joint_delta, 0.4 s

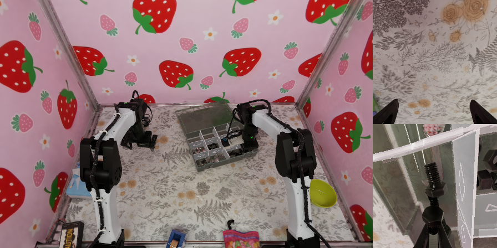R joints 14 132 108 -68 1 -83, 424 -209 45, -3 -2 -100, 99 10 -4, 13. L joints -7 121 103 -73 -1 0, 402 256 102, 0 0 -100, -12 -99 0, 96. Camera -124 46 900, 64 1 -77, 0 -100 -2

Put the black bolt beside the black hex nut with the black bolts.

R493492497515493503487
